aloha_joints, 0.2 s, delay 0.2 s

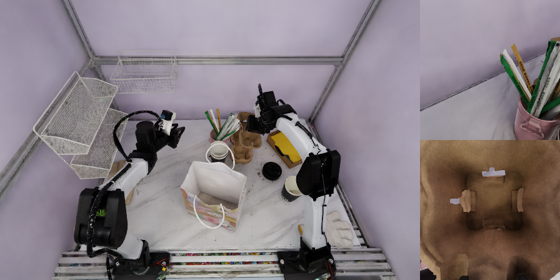R joints 14 123 119 -54 -8 21, 515 -141 176, 46 26 -85, 1 -96 -29, 29. L joints -6 89 58 16 28 7, 459 177 247, 80 -56 -23, -57 -82 1, 30. Camera -119 58 876, 63 -1 -78, -1 -100 0
[-0.106, 1.550, 1.005, 0.283, 0.493, 0.129, 0.32, 0.242, 2.143, 2.074, -0.951, -0.135, 0.363, 0.32]

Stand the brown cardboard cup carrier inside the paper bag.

[-0.106, 1.550, 1.005, 0.283, 0.493, 0.129, 0.32, 0.238, 2.078, 2.044, -1.017, -0.122, 0.356, 0.25]
